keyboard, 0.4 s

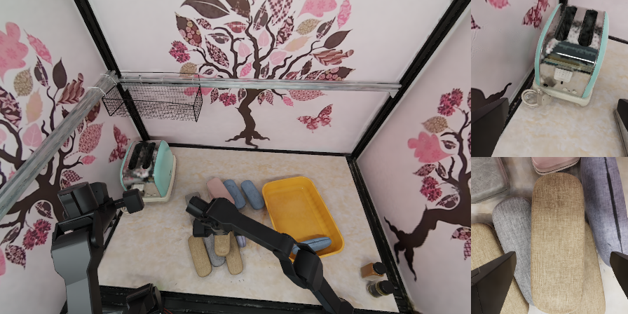R -53 765 284, 0 98 20, 100 -1 3, 75. L -376 568 307, -27 61 75, 94 0 34, 86. Camera 885, 0 77 64, 100 0 0

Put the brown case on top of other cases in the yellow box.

R> a2 f23
